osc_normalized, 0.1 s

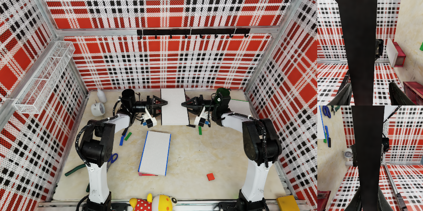R 418 -65 241, 0 100 1, -1 -1 100, 16. L 417 29 235, -1 -100 0, 0 0 -100, 54. Camera -112 57 890, 63 0 -77, -1 -100 -1

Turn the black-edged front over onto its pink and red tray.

[0.000, -0.003, -0.002, -0.005, -0.005, -0.005, 1.00, -0.002, 0.000, -0.001, -0.002, -0.001, -0.006, -0.55]
